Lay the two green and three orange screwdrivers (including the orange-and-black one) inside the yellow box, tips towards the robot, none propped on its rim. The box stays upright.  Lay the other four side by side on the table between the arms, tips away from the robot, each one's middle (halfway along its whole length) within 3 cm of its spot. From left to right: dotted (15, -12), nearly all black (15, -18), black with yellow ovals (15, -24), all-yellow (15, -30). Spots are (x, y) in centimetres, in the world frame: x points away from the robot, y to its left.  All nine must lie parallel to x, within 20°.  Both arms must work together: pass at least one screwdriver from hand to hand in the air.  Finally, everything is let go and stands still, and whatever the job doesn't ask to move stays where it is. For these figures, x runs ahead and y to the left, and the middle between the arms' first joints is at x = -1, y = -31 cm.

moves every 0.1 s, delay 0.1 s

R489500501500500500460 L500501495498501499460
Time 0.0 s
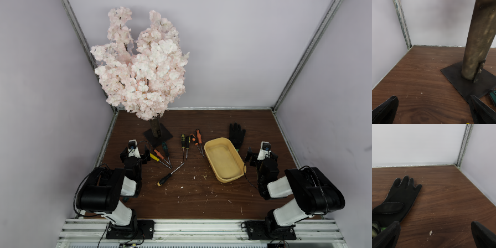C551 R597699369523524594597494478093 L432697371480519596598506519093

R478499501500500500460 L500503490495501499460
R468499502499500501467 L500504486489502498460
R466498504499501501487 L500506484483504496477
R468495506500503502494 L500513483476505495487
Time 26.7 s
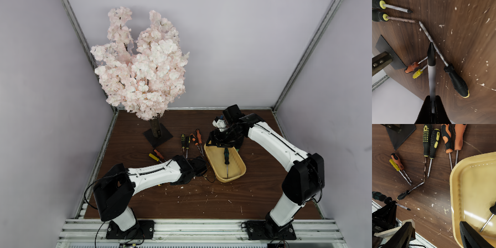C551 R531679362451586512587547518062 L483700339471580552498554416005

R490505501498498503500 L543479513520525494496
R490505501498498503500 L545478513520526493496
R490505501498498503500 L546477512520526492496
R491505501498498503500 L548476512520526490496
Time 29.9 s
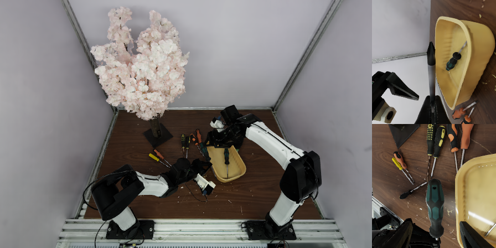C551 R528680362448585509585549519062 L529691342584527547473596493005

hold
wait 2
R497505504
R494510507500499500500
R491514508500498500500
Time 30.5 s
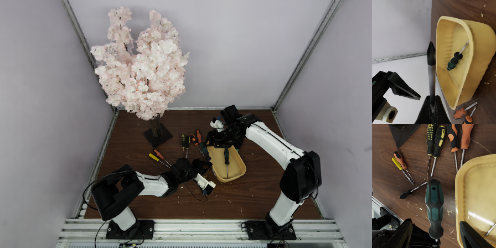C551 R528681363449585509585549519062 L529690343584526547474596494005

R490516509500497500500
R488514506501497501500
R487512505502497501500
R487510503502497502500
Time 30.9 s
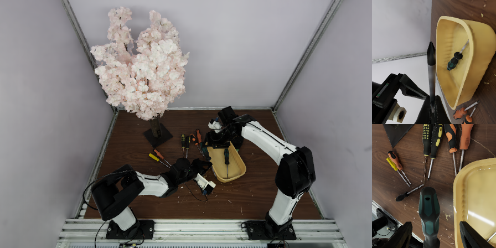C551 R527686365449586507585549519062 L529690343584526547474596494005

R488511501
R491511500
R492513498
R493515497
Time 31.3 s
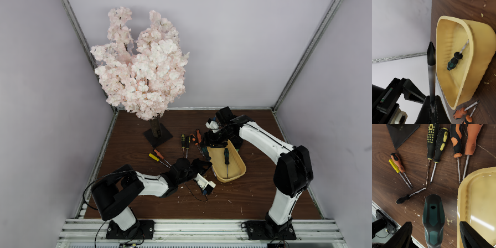C551 R524686366448585509584549522062 L529690343584526547474596494005

R494515497
R494516496
R493516497
R494514496
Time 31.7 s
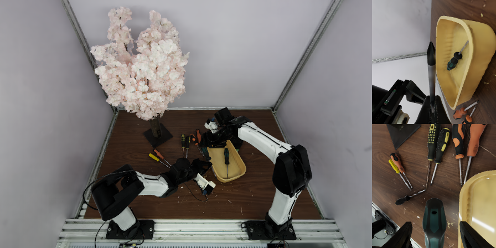C551 R523688366448585509584549523062 L529690343584527547473596494005

R496513496
R498511496
R498510496497501499500
R498510496497501499500
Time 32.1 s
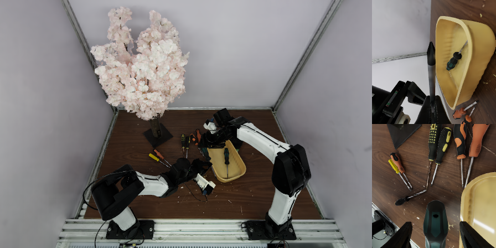C551 R522689367447585509584550524062 L529690343584527547473596493005

R498510496497501499500
R499509496
R500506497
R500502499
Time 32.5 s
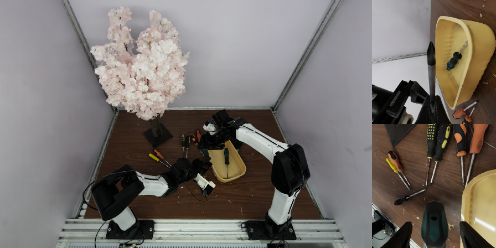C551 R522691365448585507584549522062 L529690343584527547473596493005

hold
hold
R500500500500500500460
R500500500500500500460
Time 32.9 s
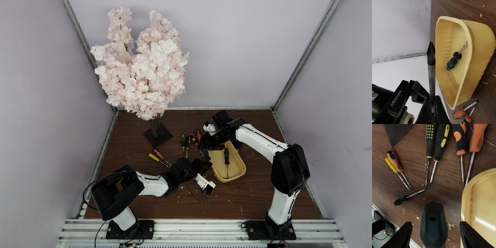C551 R522691365448585507584550522053 L529690343584527547473596493005

R500500500500500500476
R501501501501500499487
R501501501501500499487
R501501501501500499487
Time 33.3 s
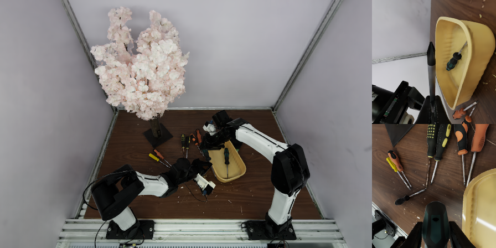C551 R521691365447585506584550522033 L529691342584527546473596493005

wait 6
L500498500500500499532
L500499500500500500532
L500499500500500500522
R498497499
R498496499
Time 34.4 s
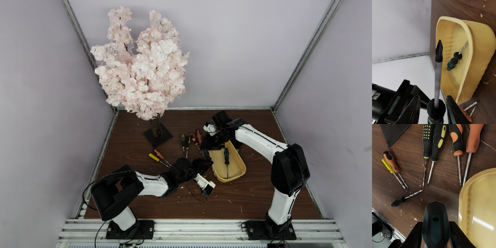C551 R522692366450586508585547522033 L529690342584527547473596494035

R498496499
R498496499
R498496499
R507497504500501500490 L491498495
R517498509501502497490 L482495489
R526500514502505489490 L471496485
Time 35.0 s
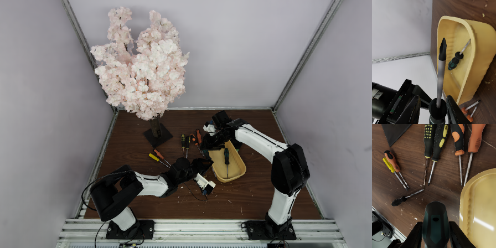C551 R522692366449586507585548523033 L529688342585525547475597495035

R533501518504508483490 L464505483497500503500
R537502520505510477490 L461516489496499506488
R540505520505511473490 L461522494494500508488
R542510519505512471490 L462527499493499511493
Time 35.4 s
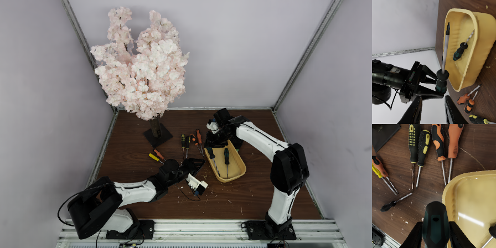C551 R529692370461591513591536520033 L518682341583521551477597496028

R543514518504513470490 L463529501492499512500
R541520515503512473490 L465532501491498515500
R537523513502511476490 L465536502490497517500
R527525509502509483490 L466538503488496519500
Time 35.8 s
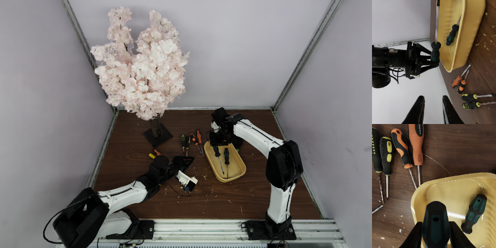C551 R538698375485597518598512513033 L505683345578528557471595493024

R519526506502507488490 L466536505487495520500
R513526504502505493490 L466532507486493521500
R510527503502504495490 L466528508486491521500
R507525504502504496490 L463528508484489522500
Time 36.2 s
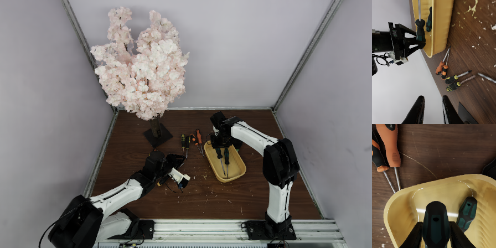C551 R542705376495598519600503509033 L495689350566544560457589483024

R506523504502504496490 L461531507483487524500
R506520505502503497490 L459532507481487524500
R506519504502503497490 L458535507480486524500
R506517503502503497490 L456537506478486524500
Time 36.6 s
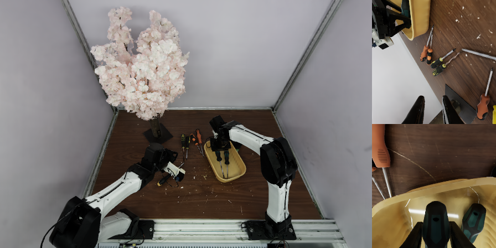C551 R543712376496598519600503509033 L485691356548561563445577468024

R506516503502503497490 L457535504478486524500
R506515502501503497490 L459532503477486523500
R506515502501503496490 L460530502477486522500
R507511501501503496490 L462530499477486520500
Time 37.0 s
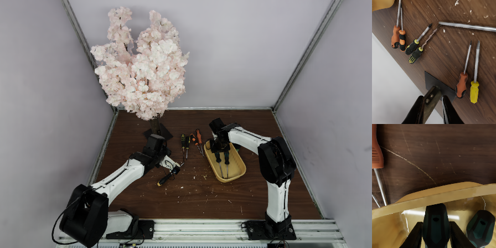C551 R542716376495598520600503509033 L474696362525577558438559448024

R507508501501503496490 L463529496477486519500
R507505500501503496490 L467528493477487516500
R507504500500503496490 L469525493478487515500
R507504499500503496490 L472524491479489512500
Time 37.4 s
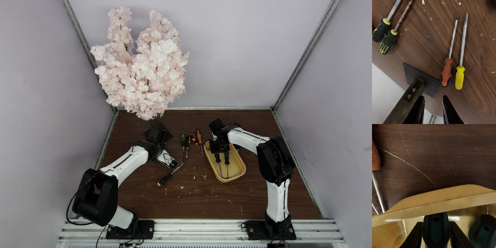C551 R542717377495598520600503509033 L465699367505588548438540432024

R507504499500503496490 L474524490481490511500
R506503499500503497490 L477523488482491509500
R505503498499502498490 L481522488484493508500
R503502498 L486519487487495506500
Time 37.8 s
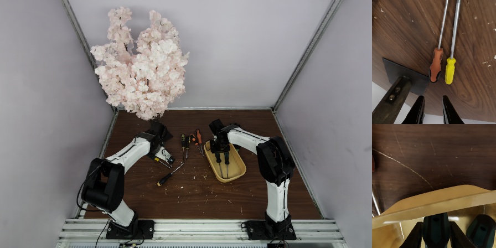C551 R543718377498598521600501507033 L459702369494593537442527423024

R502502499 L488519487488496505500
R501501498 L489519488489497504500
L490519489490497504500
L492520489491498503500
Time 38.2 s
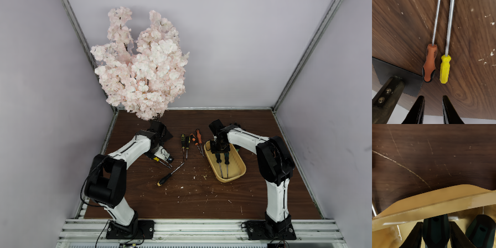C551 R544718377499598521600500506033 L456704369490594533444522420024

L495520488491498503500
L496520488492499502500
L496518488492499502500
L496516488493499502500
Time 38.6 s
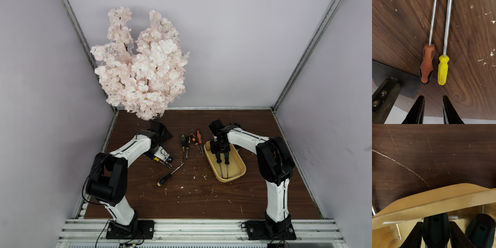C551 R544718377499598520600500506033 L455706369489594532445521419024

L496516488492499502500
L496517487492499502500
L496516487492499502500
L496515488493499502500
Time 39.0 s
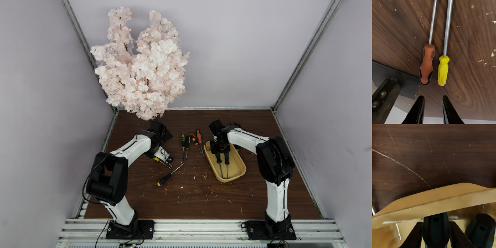C551 R544719376499598520600500506033 L455706369489594531445520419024

L497511489494499502500
L497507491496499501500
L498503494
L499501497
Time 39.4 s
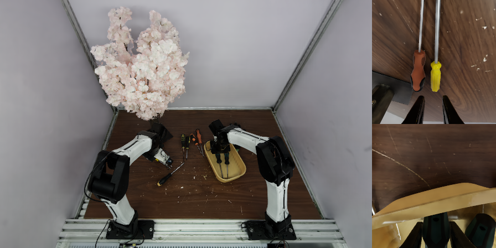C551 R544719376499598520600500506033 L454709367487596526445515418024

hold
hold
hold
R500499501501500500514 L503503504
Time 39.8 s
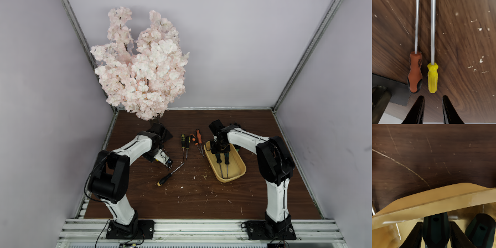C551 R544719376499598520600500506033 L454710366487596525445514418024

R500499501501500500510 L505508508
R500499501501500500507 L505513508500501500500
R500499501 L504515508
R499487501 L504513508503502499500
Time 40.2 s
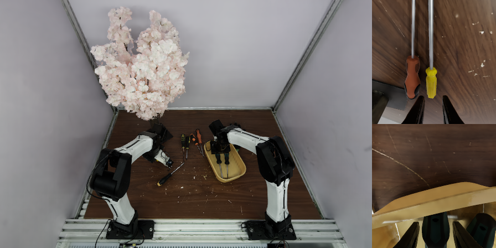C551 R544719376499598520600499506043 L454713366486596523446512417024

R499475502 L504513507503502499500
R499460502 L504513506503502499500
R498446505 L504512506
R498448505503500501500 L504508506
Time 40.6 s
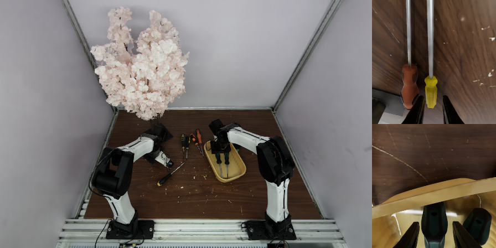C551 R544716376500598518600499506043 L454717366486596524446513417024

R498447504 L504507506
R498449503 L504508506
R499460501 L503507505
R493471508501500500507 L503505504
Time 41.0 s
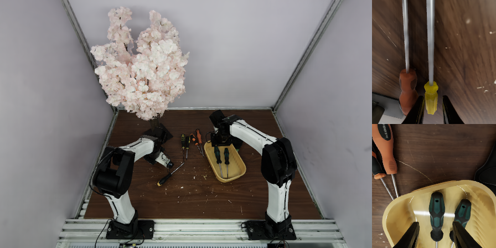C551 R543701379499598521600500506043 L454719367487596525446514417024

R489484513500499500507 L503503505
R483493522501499500500 L503502504
R478503527502499501500 L503502504
R478512526503499501500 L503502503
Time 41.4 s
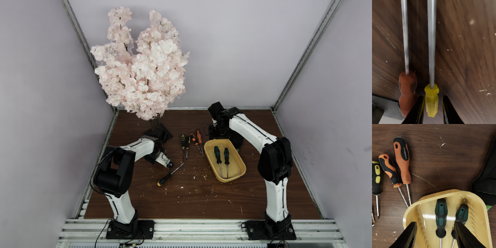C551 R539694385497597525600502506049 L455720367487596525446514417024

R478514527505499502500 L503502503
R476511530508499503500 L502501502
R474508535511499505500
R474506537513499506500
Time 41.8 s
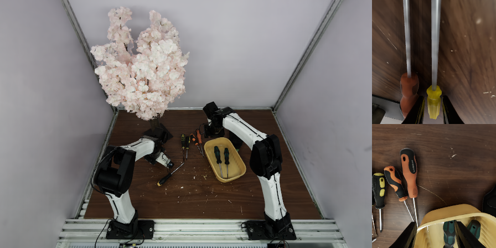C551 R534700392495596526600503508049 L455720368487596526445515418024

R475505536514499506500
R476505535515499507500
R476504534515499507500
R478505531515499507500
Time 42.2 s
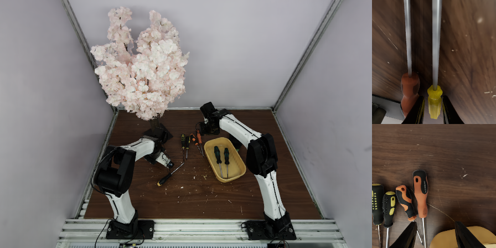C551 R528702400489593536599508509049 L455720368487596526445515418024

R480509528513499506500
R482512524512500505500
R483511524511500504500
R484510522510500504500
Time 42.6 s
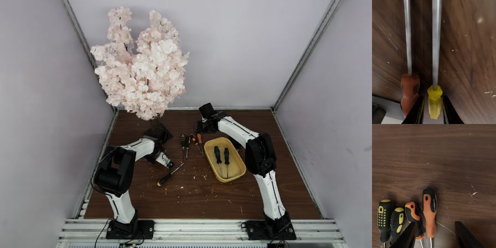C551 R523704406484587546599513511049 L455720368487596526445515418024

R486508520509500503500
R489507516507500502500
R491507513506500502500
R491508512505500501500
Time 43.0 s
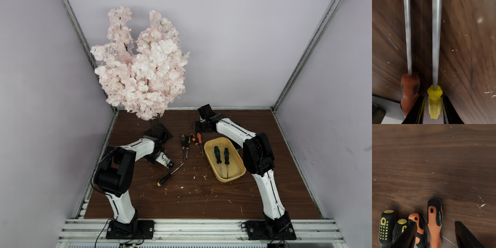C551 R521706410481584551598515512049 L455720368487596526445515418024

R492509511504500501500
R493511509504500500500
R493511508503500500500
R494507508503500500500
